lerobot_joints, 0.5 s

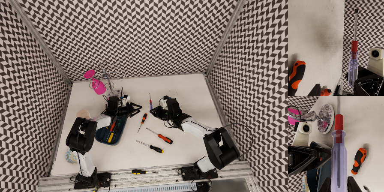R joints 24 89 45 8 -27 52, 350 -69 127, 48 70 -53, 0 -60 -80, 20. L joints -21 112 57 26 53 -63, 386 17 111, 21 -93 -30, 2 -30 95, 44. Camera -93 -8 993, 55 -1 -84, -7 -100 -3
{"right_j1.pos": 23.8, "right_j2.pos": 88.6, "right_j3.pos": 45.4, "right_j4.pos": 7.8, "right_j5.pos": -26.6, "right_j6.pos": 52.1, "right_grip.pos": 22, "left_j1.pos": -20.7, "left_j2.pos": 112.0, "left_j3.pos": 57.1, "left_j4.pos": 26.1, "left_j5.pos": 52.8, "left_j6.pos": -63.1, "left_grip.pos": 49}

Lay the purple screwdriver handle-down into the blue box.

{"right_j1.pos": 23.7, "right_j2.pos": 88.6, "right_j3.pos": 45.4, "right_j4.pos": 7.8, "right_j5.pos": -26.6, "right_j6.pos": 52.1, "right_grip.pos": 0, "left_j1.pos": -22.5, "left_j2.pos": 117.7, "left_j3.pos": 60.8, "left_j4.pos": 40.6, "left_j5.pos": 54.2, "left_j6.pos": -75.2, "left_grip.pos": 50}
